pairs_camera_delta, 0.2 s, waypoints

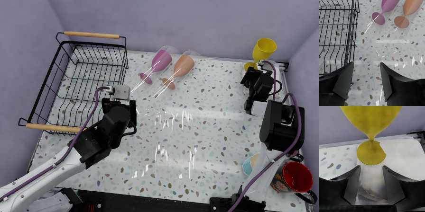R 449 -154 983, 26 -76 60, 96 24 -12, 50. L -127 12 742, 6 -60 80, 100 8 -2, 56. Camera 867, 0 -44 -90

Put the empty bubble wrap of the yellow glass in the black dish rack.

R: position x=-13 y=+16 z=-51 rotation rx=+1.9 ry=-0.1 rz=-1.7 grip=+7 | L: position x=+26 y=+22 z=-19 rotation rx=+1.4 ry=-1.4 rz=-3.3 grip=+1
